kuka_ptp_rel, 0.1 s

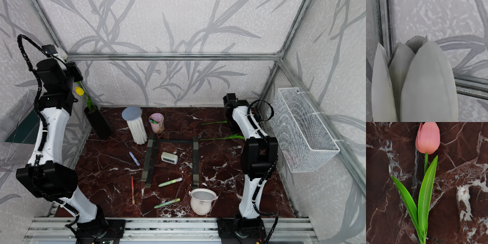R joints 4 116 105 -67 26 90, 437 -349 153, 21 -42 -88, -98 -4 -21, 49. L joints 11 99 111 -13 -8 -4, 519 422 486, 95 31 -4, 31 -95 6, 0. Camera -119 -54 885, 64 0 -77, 0 -100 0

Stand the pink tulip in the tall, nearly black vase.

R: PTP_REL {A1 1.30, A2 3.29, A3 0.55, A4 1.11, A5 0.49, A6 1.14}
R: GRIP(49.3)
L: PTP_REL {A1 0.26, A2 0.12, A3 -0.61, A4 0.93, A5 -0.71, A6 0.01}
